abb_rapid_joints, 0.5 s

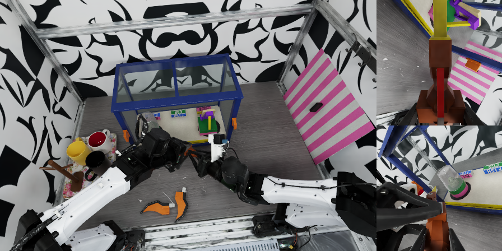R joints 60 70 27 33 18 41, 237 -3 217, 74 65 -17, 44 -66 -60, 25. L joints -45 72 54 -20 9 -95, 250 19 217, 44 -65 -61, 51 -38 77, 44. Camera -93 30 889, 56 -4 -83, -10 -99 -3
T_ROB_R: MoveAbsJ [59.5,70.0,26.8,32.6,17.6,40.8], vmax, fine, tool0;
T_ROB_R: g_MoveTo 25.5;
T_ROB_L: MoveAbsJ [-45.5,71.5,54.0,-20.0,8.6,-94.9], vmax, fine, tool0;
T_ROB_L: g_MoveTo 43.5;

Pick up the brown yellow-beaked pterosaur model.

T_ROB_R: g_MoveTo 0.0;
T_ROB_L: g_MoveTo 71.5;
